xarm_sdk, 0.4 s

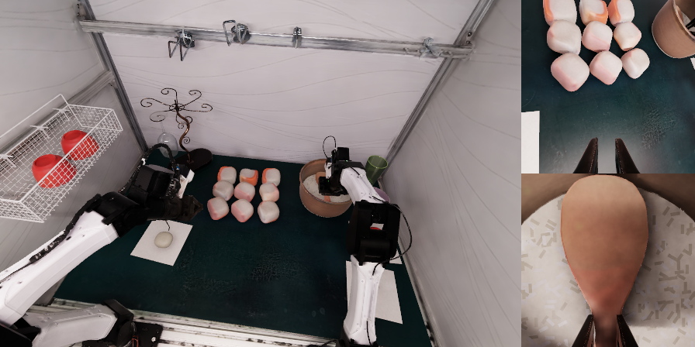R 543 -288 72, 39 3 -92, 7 -100 -1, 19. L 302 152 221, 57 -41 -71, -21 -91 36, 17. Camera -91 -58 804, 69 4 -72, 10 -99 4
right.set_servo_cartesian([543.0, -287.8, 72.1, -179.5, -23.3, 3.5])
right.set_gripper_position(171)
left.set_servo_cartesian([302.1, 152.3, 220.7, 153.2, -37.5, 4.0])
left.set_gripper_position(154)

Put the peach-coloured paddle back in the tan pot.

right.set_servo_cartesian([546.0, -291.6, 72.0, -180.1, -23.9, 2.5])
right.set_gripper_position(319)
left.set_servo_cartesian([302.1, 152.3, 220.9, 153.1, -37.6, 4.0])
left.set_gripper_position(142)
